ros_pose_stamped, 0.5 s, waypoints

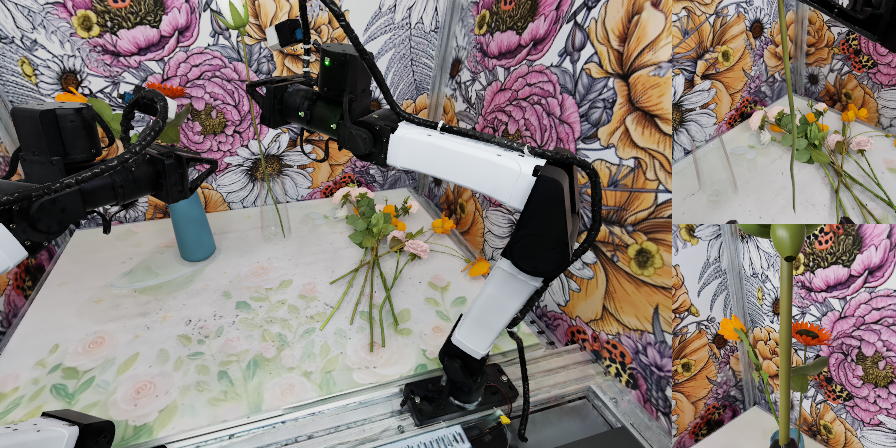R 350 -9 483, 74 66 12, 67 -74 -7, 2. L 270 90 394, 64 -75 -17, -76 -65 0, 45. Camera -284 7 633, 80 -20 -57, -25 -97 0
right_pose: {position: {x: 0.3496, y: -0.0094, z: 0.4829}, orientation: {x: -0.629, y: -0.216, z: -0.689, w: 0.289}}
right_gripper: {position: 0.0024}
left_pose: {position: {x: 0.2696, y: 0.0902, z: 0.3938}, orientation: {x: 0.696, y: -0.319, z: 0.584, w: 0.270}}
left_gripper: {position: 0.0447}

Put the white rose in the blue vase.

right_pose: {position: {x: 0.3443, y: 0.0046, z: 0.4843}, orientation: {x: -0.614, y: -0.231, z: -0.691, w: 0.305}}
right_gripper: {position: 0.0000}
left_pose: {position: {x: 0.2696, y: 0.0902, z: 0.3937}, orientation: {x: 0.697, y: -0.319, z: 0.583, w: 0.270}}
left_gripper: {position: 0.0455}
